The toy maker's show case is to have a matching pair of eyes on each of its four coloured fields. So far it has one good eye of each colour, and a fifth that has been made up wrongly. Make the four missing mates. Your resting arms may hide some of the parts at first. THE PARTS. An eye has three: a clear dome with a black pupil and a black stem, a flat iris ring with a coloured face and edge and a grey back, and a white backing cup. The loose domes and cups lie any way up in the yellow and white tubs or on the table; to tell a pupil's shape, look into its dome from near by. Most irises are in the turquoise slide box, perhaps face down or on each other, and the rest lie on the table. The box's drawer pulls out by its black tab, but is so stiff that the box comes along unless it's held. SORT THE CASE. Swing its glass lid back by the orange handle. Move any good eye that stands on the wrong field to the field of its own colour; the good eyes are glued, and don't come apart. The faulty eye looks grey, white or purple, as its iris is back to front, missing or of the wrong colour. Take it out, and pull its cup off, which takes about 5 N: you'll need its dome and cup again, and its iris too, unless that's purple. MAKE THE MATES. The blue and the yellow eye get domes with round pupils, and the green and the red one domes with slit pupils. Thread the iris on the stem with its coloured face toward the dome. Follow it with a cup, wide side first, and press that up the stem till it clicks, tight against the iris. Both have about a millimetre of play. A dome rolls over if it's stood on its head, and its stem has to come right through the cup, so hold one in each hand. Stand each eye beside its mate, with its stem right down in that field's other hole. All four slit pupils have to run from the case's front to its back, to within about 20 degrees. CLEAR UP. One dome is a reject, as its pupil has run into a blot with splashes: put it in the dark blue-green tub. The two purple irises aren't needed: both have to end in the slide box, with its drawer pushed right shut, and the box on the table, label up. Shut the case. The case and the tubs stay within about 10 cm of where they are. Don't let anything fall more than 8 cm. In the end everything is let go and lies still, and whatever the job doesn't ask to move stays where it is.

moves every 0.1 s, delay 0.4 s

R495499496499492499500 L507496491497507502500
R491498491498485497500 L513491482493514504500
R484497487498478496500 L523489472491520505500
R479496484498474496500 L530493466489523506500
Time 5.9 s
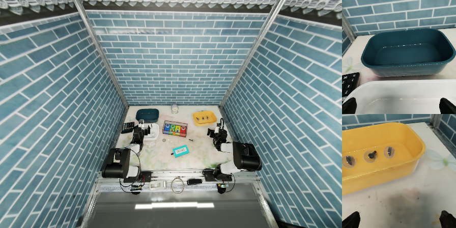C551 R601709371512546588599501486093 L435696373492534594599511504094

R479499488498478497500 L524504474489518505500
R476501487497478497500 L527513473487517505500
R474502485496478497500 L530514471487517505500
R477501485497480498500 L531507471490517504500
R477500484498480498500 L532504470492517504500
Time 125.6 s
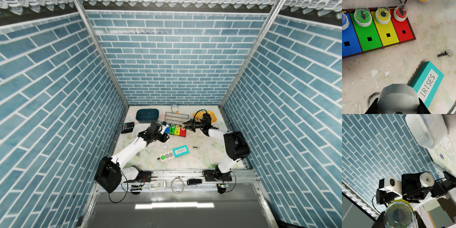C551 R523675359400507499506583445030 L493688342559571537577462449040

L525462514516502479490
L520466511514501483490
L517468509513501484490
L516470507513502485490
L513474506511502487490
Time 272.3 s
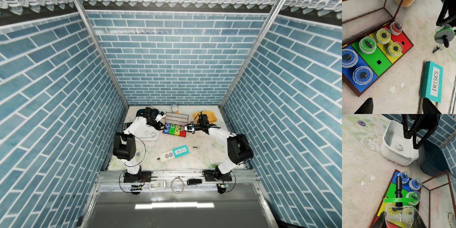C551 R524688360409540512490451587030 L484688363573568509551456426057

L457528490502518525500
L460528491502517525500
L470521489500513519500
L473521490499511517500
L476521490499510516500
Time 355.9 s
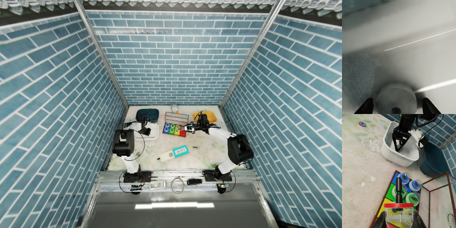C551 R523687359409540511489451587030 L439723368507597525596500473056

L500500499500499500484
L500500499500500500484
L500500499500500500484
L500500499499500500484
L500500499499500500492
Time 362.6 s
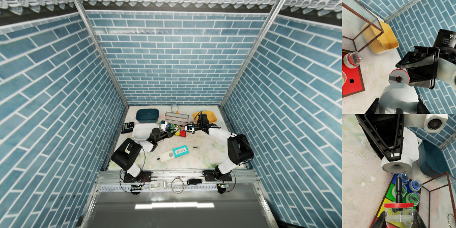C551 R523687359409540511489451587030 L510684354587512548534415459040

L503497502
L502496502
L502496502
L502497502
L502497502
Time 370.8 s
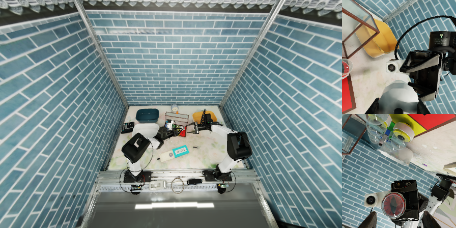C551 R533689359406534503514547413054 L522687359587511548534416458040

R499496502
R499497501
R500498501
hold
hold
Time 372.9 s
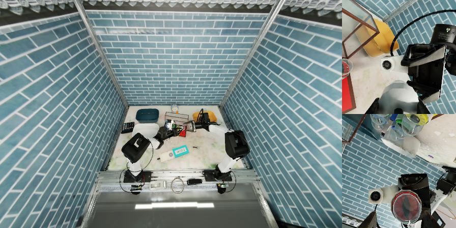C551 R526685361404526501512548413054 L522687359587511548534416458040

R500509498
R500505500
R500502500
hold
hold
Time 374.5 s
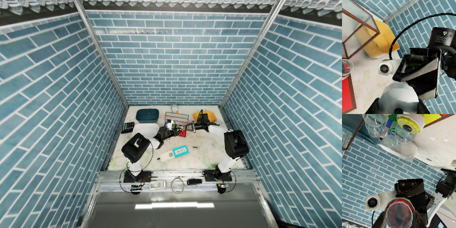C551 R526688361404529502513546412031 L522687359586511549535416458040

hold
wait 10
L500500500500500500517
L500500500500500500517
L500500500500500500512
R499496500
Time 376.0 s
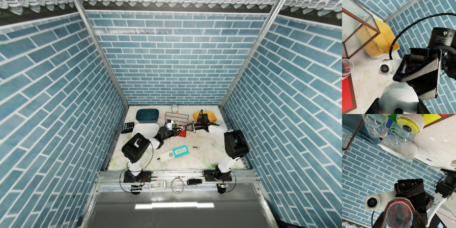C551 R526688361404529502513546412030 L522687359586512549535416459040

R499496500
R499496500
R500496500 L492500497
R500496500 L483497495
R500496500 L477496492
R500496500 L474496493
R501498501504498495490 L472503491497503509500
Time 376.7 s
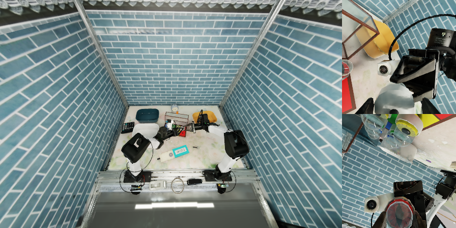C551 R526689361405530502513546412030 L522687359586511549534416458055

R501500501508496489490 L471511487494505517500
R502501502511495483490 L467518483492507524500
R503506502512495479490 L463529478490508528500
R505511498507497482490 L474534482489507523500
R506515497505497482490 L473537480488508523500
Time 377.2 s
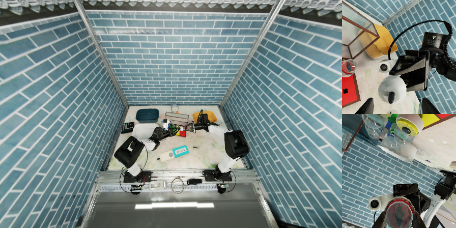C551 R526688361405531502514548413030 L513682357586511550535417457055

R507516498505498481490 L469535478488508522500
R505512500506498483490 L467528479490507520500
R505511501507498483490 L465523477492507519500
R506511501507498482490 L465525474491509520500
R506510502508498482490 L463526473491508520500
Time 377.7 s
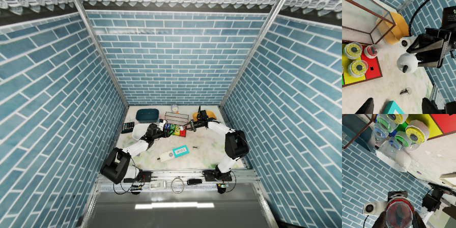C551 R526687362412547502528556422030 L501685352583534544552425459055

R506508503509497482490 L461526471490508520492
R507508503508497482490 L461525468490509519492
R507508504508498482490 L459524468490509519494
R507507503506499486490 L472519473492508514500
R507509503506499486490 L472518472492508513500
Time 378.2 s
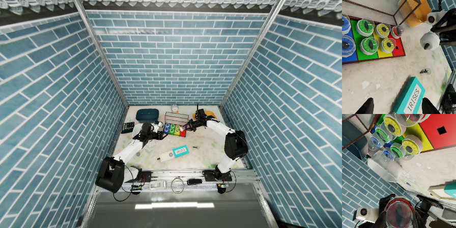C551 R526689362421562504542558430030 L486690347575554539566436461053

R508508503506499485490 L468519472492508515500
R507506504508498483490 L460519473492507517500
R506504504507499486490 L470515477493506514500
R507505505507499486490 L470516474492507514500
R508507505507499485490 L467517472491507515500
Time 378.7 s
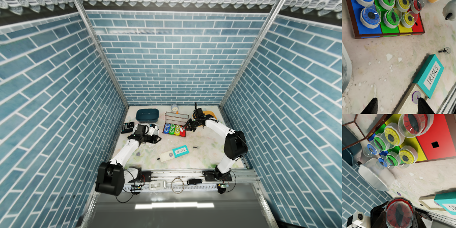C551 R526691362431572507553557437030 L473696339566569531574446460046

R508505505509499483490 L460518470491507517500
R507504505507499486490 L472514475492506513500
R508505505507499485490 L472514473491507513500
R509504507508499484490 L469515472490507515500
R508504507509499483490 L464517471490506516500
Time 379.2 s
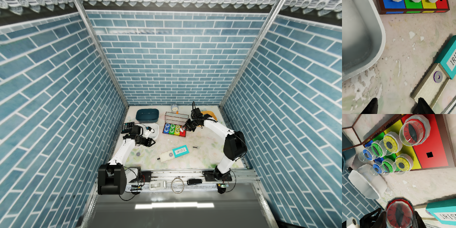C551 R526692363441580512563554445030 L460702334554580526581458459046

R507506506510498481490 L462519468489507518500
R509507507511498480490 L461521466488508519500
R510507507510499481490 L468519467487508517500
R511506509511499480490 L469522465486508519500
R511506510513499477490 L468523465485508521500
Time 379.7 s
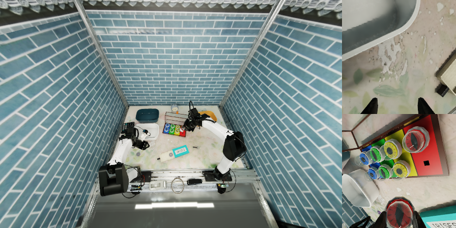C551 R526692363453586518573550453030 L447706329539590521586472458046

R511506511514498475490 L468525465484508523500
R511507511515498474490 L469524468485507524500
R513509512515498473490 L479517474487506518500
R515511513516499472490 L487511480490504511500
R515512513516499471490 L494506485492503505500
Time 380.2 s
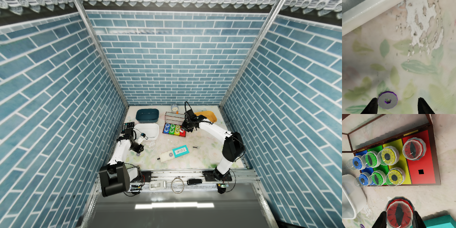C551 R525694363468591527584541464030 L434712323517598513588491453046

R514513513516499471490 L498505485492502502500
R514515513516499471490 L500505484492501501500
R515515513516500471490 L501505484491501500500
R516523511512501477490 L502505485492501500500
R516528511508503483490 L502504488493501499500
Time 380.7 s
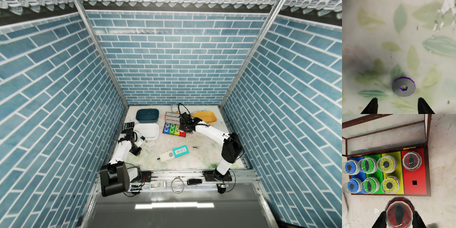C551 R525693363486590541593526475030 L427716319500600508586504450046

R515530510505504488490 L502502491495501499500
R512524510504504490490 L502501495
R511521509504504492490 L501500498
R510519508504503493490
R511521507503503493490
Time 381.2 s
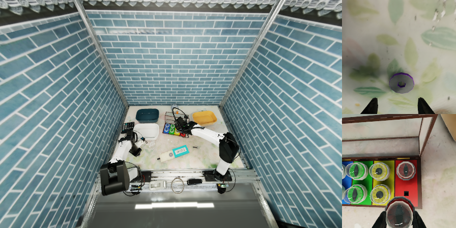C551 R525698364503584554598507483030 L427717317499600503586503449046

R511521506502503492490
R510521506502504492490
R511521506502504492490
R511522505502504492490
R512519505502504493490
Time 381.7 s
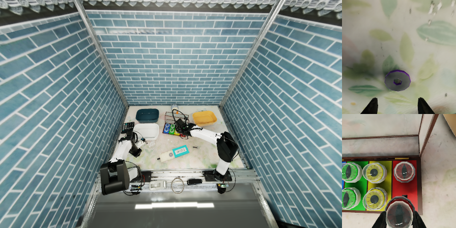C551 R526702365504583555598507483030 L427718315499600500586501448046

R511515505502504493490
R511513505502504493490
R511512505502504493490
R512512504501504492490
R512513504501504492490
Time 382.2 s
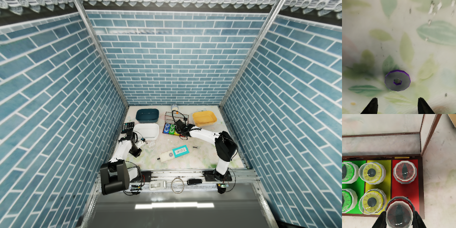C551 R525705365504583555598506483030 L427718315499600500586501448046

R511511503501503493490
R509506502501503495490
R506501502501502498490
R503499501
hold
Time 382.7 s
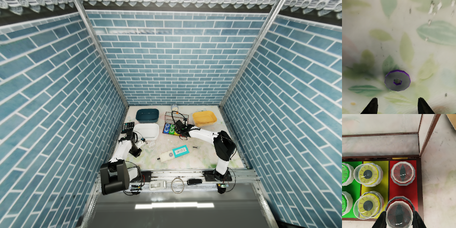C551 R526707366507583556598503482030 L427718315499600500586501448046

hold
hold
hold
hold
R499500498
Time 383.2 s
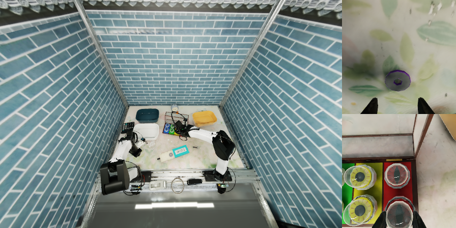C551 R528708366511582556598500481030 L427717316499600500586501448046

R499500496
R499500497
R500500498
R499498499
R499498500
R499497500
R499497500
R499497500
R499497500
R499497500
R499497500
R499497500
R499497500
R499497500
R499497500
R499498500
R499498500
R499498500
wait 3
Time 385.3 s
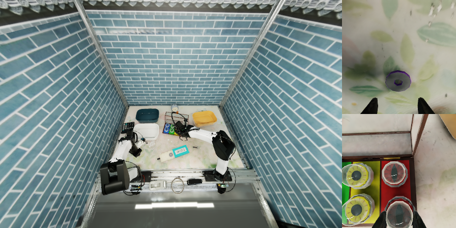C551 R529709366512582556598500480030 L427717316499600501586501448046

hold
R498500499500499500490
R496500498
R497500498
R497500498
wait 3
R501501501
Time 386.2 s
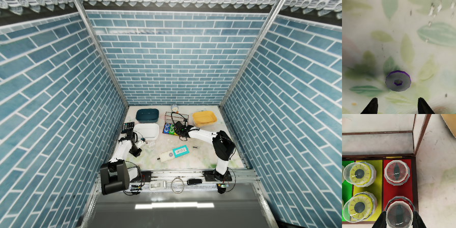C551 R528708365511582556598500481030 L427717316499600501586501448046

R501502501
R501504501
R501506501
R501507501
R501509501
R501511502
R500513503
R501514503
R501513502
R502514501
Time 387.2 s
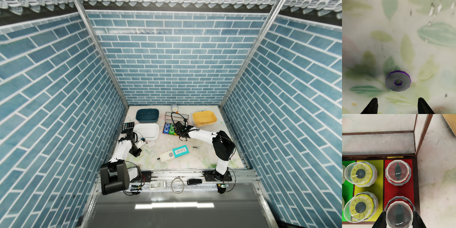C551 R527709365510582557598501481030 L427717316499600501586501448046

R503514500498500498490
R503514500498500497490
R503514500498500497490
R502513500498500498490
R502511499
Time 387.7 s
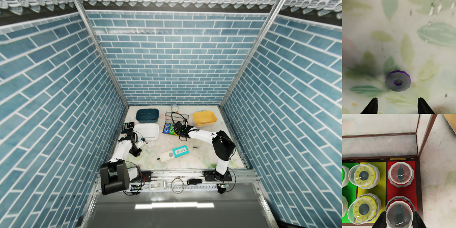C551 R527709366509581558598503481030 L427717316499600501586501448046

R501510498
R500506498
R501502498
R500502498
R500501498 L500503500500506500500
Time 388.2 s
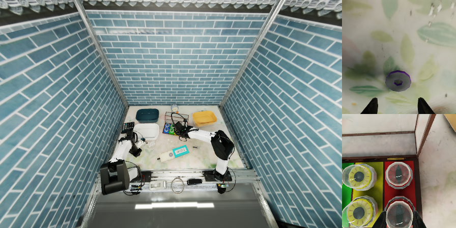C551 R527711367510581558598501480030 L427717316499600501586501448046

R500500499 L500507500500513500500
L500510500500518500500
L501512498500521500500
L501516496499516500500
L501518495499511500500
R500499499499499499515 L501519496499507500500
